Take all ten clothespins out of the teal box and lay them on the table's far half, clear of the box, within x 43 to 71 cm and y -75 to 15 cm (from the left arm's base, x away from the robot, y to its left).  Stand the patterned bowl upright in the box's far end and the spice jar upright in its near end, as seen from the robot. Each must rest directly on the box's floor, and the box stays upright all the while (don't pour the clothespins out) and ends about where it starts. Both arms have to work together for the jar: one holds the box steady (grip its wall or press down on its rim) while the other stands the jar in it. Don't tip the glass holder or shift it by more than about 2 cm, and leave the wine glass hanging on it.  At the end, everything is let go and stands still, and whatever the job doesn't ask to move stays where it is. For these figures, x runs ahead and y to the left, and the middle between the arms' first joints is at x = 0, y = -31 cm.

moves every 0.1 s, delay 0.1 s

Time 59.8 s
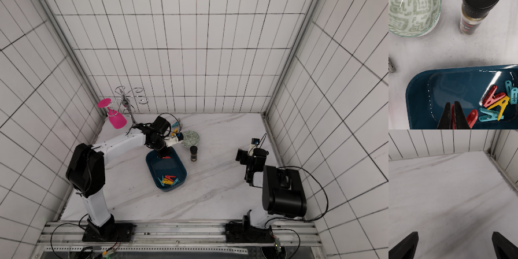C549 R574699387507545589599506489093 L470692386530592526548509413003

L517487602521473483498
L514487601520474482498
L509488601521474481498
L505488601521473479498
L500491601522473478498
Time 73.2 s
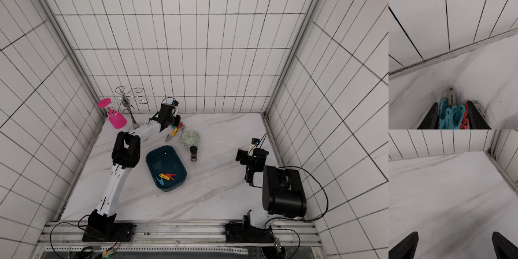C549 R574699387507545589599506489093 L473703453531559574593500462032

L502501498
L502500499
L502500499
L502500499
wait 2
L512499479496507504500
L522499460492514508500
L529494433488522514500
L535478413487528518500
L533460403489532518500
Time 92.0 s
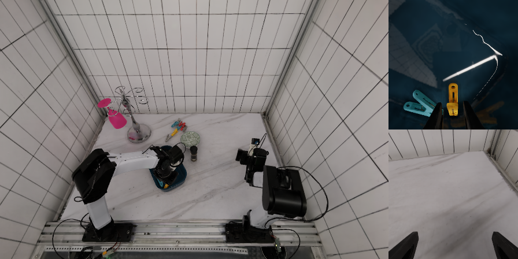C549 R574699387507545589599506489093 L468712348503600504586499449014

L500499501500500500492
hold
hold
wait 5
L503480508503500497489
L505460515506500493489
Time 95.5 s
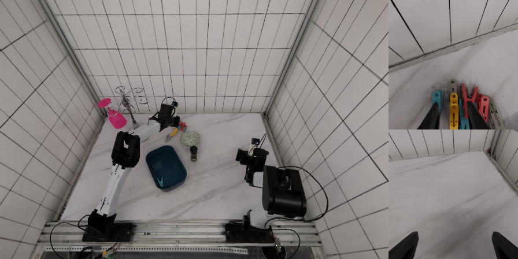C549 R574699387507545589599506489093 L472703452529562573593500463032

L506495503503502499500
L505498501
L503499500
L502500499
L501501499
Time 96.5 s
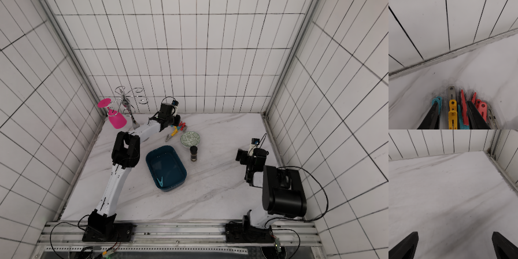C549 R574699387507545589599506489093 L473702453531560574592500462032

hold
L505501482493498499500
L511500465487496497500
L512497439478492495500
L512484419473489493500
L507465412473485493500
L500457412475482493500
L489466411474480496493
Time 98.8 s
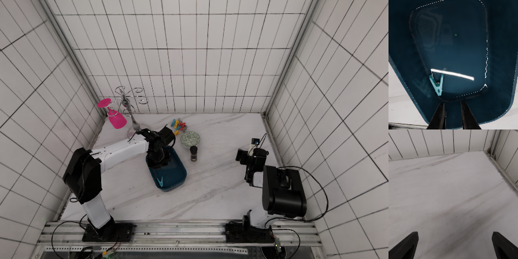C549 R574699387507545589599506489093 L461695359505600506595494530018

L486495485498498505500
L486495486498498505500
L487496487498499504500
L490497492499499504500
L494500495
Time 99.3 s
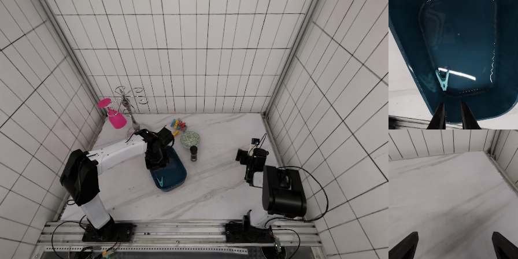C549 R574699387507545589599506489093 L458693355501600504595497532018

L497501499
hold
hold
hold
hold
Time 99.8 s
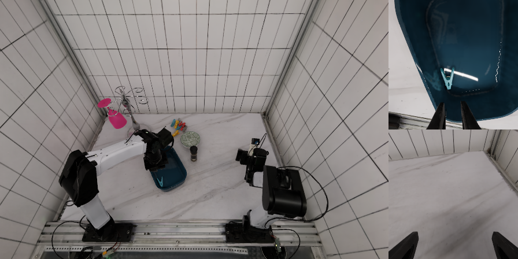C549 R574699387507545589599506489093 L458693355500600504595499532018

L506514508503501497500
L512527516506501495500
L510543513505501496500
L507552510503501498500
L504552506500501500500
L502548504499501501500
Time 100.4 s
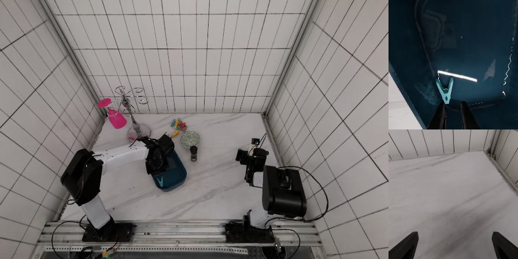C549 R574699387507545589599506489093 L457707355500600505595498532018

L503533505
L503523505501501499500
L503514506
L502510505
L501509504
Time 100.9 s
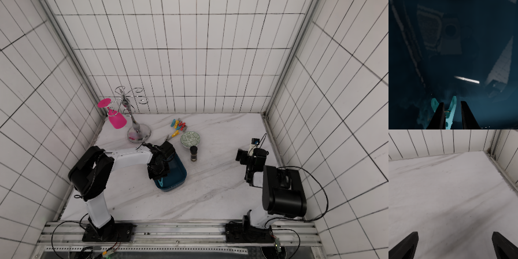C549 R574699387507545589599506489093 L458715355501600506595497532018

L500508502
L500508501
L500508501
L500507501
L500505501
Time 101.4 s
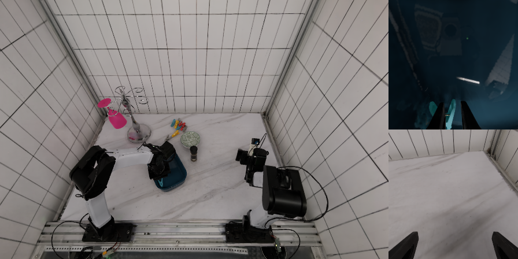C549 R574699387507545589599506489093 L458717355500600505595498531018

hold
hold
hold
hold
L500500500500499500483
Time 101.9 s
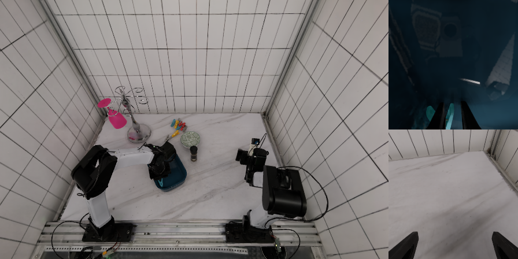C549 R574699387507545589599506489093 L458717356500600505595498530012

L500500500500499500483
L500500500500499500495
hold
hold
hold
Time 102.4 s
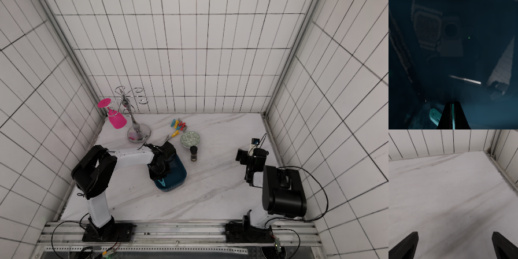C549 R574699387507545589599506489093 L458717356500600505595498530003

L503485504502499498498
L507469508505499496498
L510450509505499496498
L512432510505499496498
L509436505502499498498
L502450495497499502498
L496469487494499504498
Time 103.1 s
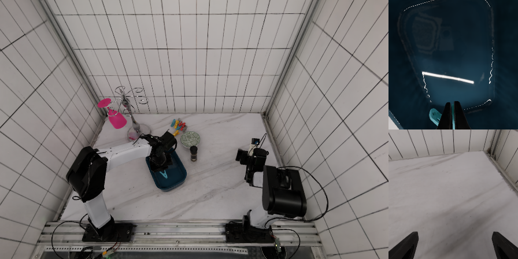C549 R574699387507545589599506489093 L462699360503600509595494530003

L494477485494499505498
L496485489496499503498
L498489492
L500491496
L502492498
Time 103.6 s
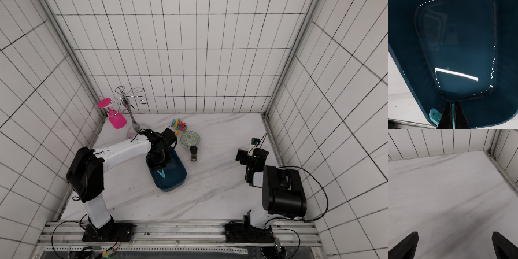C549 R574699387507545589599506489093 L460696357499600504595500530003

L503492499
L503492500
L503493500
L501494500
L501496500
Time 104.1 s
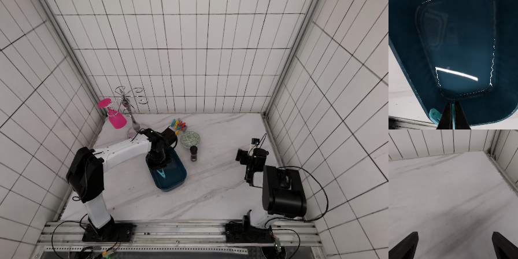C549 R574699387507545589599506489093 L461695357499600504595499531003

L500497500
L501497500
L501497500
L500498500
L500498500
L500498501
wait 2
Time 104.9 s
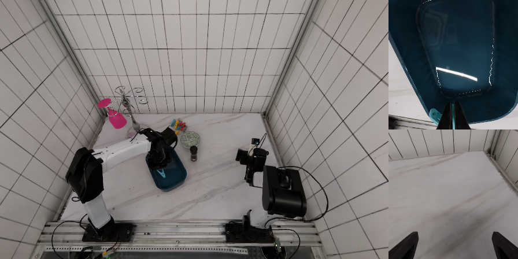C549 R574699387507545589599506489093 L461694357500600505595499531003

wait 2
L509497519506504496498
L518494537511509491498
L531488563520515487498
L540486583526520484498
L541488591528521486498
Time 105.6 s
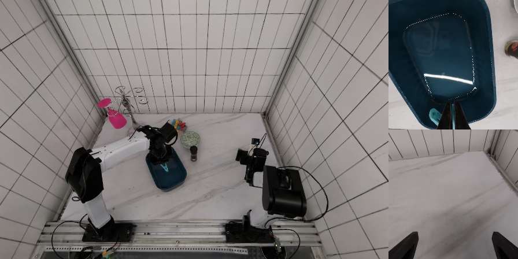C549 R574699387507545589599506489093 L469688373514596523597482518003

L539492592528521489498
L534492592529520492498
L530490593530520494498
L525489595532519497498
L521489596534518498498
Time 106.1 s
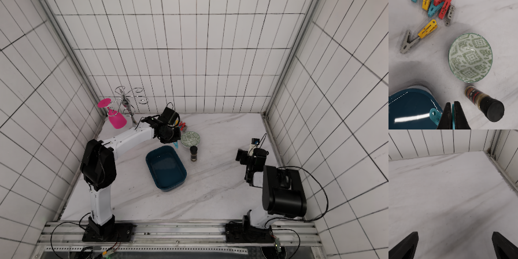C549 R574699387507545589599506489093 L479683406529582549595472490003

L516491597535517501498
L512492597537517503498
L505496596538515506498
L499499594538514508498
L493516583532510509498
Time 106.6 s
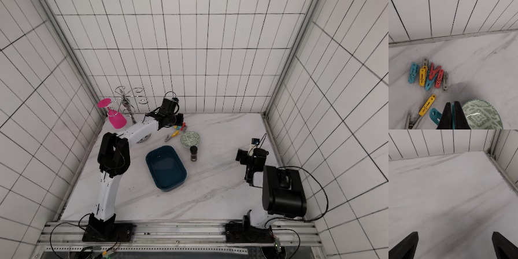C549 R574699387507545589599506489093 L480683440535560572593486467003

L490531574526506509498
L491544551516504508498
L494550534509503507498
L497540519505503504498
L500526514504503502498
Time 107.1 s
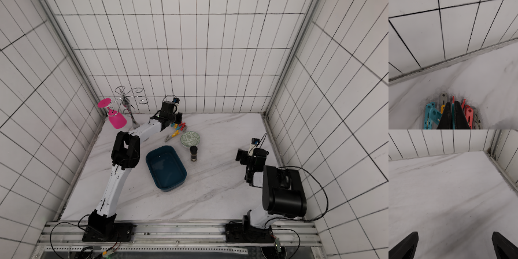C549 R574699387507545589599506489093 L477700453532556576593498462003

L500511512505502500514
L500505512506502499514
L499506510505501499511
L499508509504501500500
L498509509504501500500
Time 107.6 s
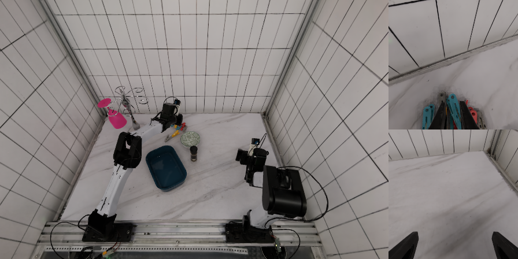C549 R574699387507545589599506489093 L478700454533555577592499462015

L498509509503501500500
L498509507503501499500
L499507505
L500503502
L502501500
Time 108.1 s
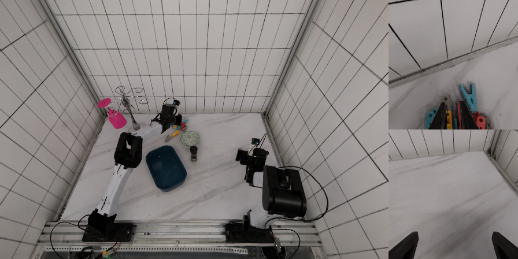C549 R574699387507545589599506489093 L476701457533552579592500462015

L503502498
L502504497
L501505497
L501505497
L501505498
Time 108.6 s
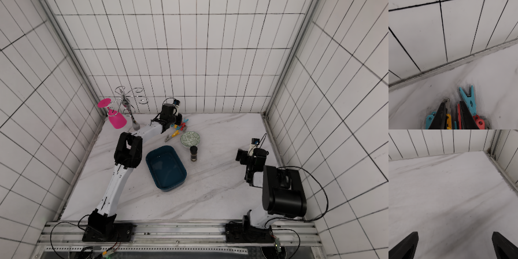C549 R574699387507545589599506489093 L477701457533551579592500461015

L501503498
L500503498
L500503498
L500501499
hold
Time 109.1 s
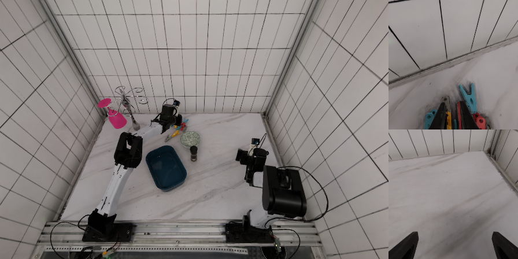C549 R574699387507545589599506489093 L477702457533552579592500461015

hold
L500498500
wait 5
L507494486495498499500
L513490471490497497500
L518477449485494494500
L525455433483493491500
R497487505503499499495 L522442423483491490500
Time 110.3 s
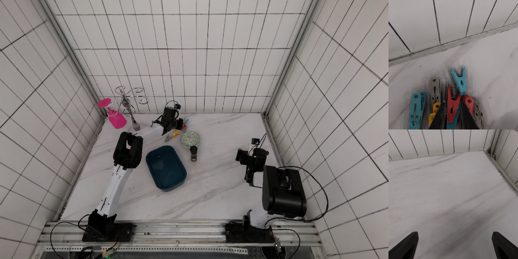C549 R574699387507545589599506489092 L482703440533566568593490464015

R494474510506498498495 L517436423484488489500
R476462527505493496489 L504446420483486490500
R457454543503488494492 L495461418481484492500
R439462550496484493487 L486475414479484495500
R432480545489484491491 L482480413479484497500
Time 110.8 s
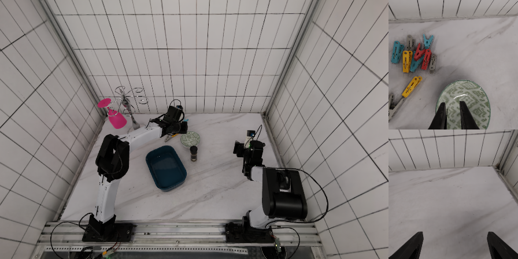C549 R562683399498537593600503501078 L486686412534575558594475477015

R428504533481484489487 L476482413481483498506
R425520523476484487492 L472482413482483499506
R423525512475484484487 L466486414483482501505
R422523506477484483491 L462489415484482502500
R422524496478484481487 L456496417485482504500
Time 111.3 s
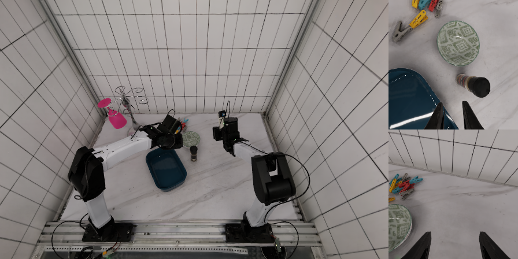C549 R528680413481554582596494527057 L479680378528586543595470499022

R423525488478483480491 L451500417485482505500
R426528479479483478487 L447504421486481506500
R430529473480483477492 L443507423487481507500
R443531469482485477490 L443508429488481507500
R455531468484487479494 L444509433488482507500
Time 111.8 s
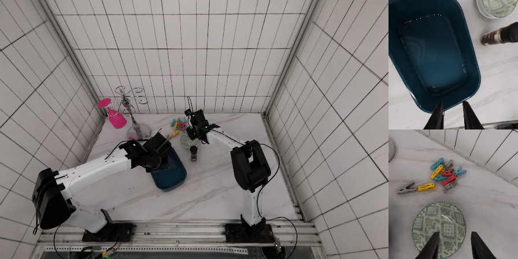C549 R493685410475573564583483553039 L463681348518593531595475520022

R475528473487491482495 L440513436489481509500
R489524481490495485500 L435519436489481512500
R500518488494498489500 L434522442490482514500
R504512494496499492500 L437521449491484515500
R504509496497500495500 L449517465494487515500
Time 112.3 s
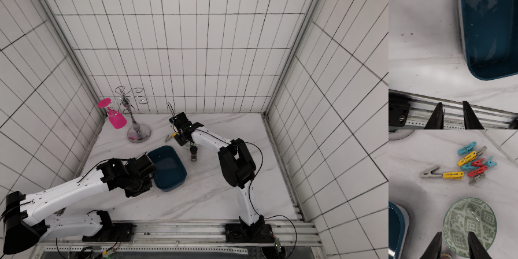C549 R485691404480582554576478561035 L442687324504598520591488541022

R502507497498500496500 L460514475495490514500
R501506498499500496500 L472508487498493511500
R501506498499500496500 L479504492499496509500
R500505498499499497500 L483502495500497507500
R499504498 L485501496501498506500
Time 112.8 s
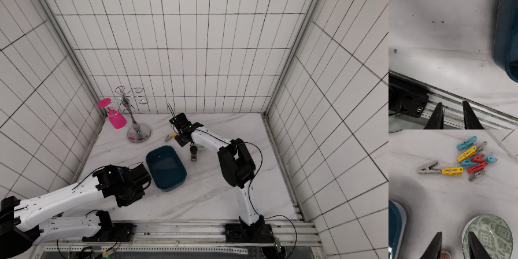C549 R486692403482583553575477561035 L438690320498599516588494546022

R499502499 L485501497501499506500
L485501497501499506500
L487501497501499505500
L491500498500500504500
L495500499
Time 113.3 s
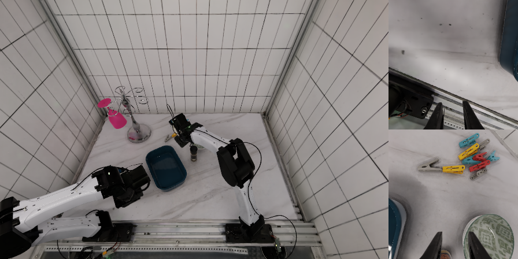C549 R486693403483583553575476562035 L434690319493598517588498547022

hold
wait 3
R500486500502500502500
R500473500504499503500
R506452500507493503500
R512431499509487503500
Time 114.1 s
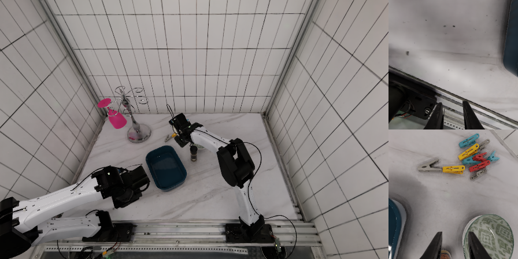C549 R486692403483583553574475563035 L434690319492598517588499547022

R523429498508474499500
R532436497506464494500
R538464494501455489500
R538492487496448486500
R534513479493443488500
